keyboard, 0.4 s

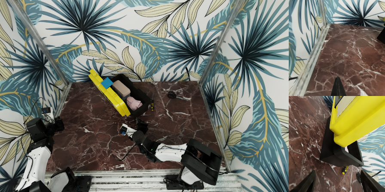R -52 779 375, -33 31 89, 48 -76 44, 75. L -498 744 392, -15 48 86, 98 0 18, 0. Camera 925, 0 80 60, 100 0 0

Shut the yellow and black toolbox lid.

R> a40 f11 s12 i5 e1 l7 x1
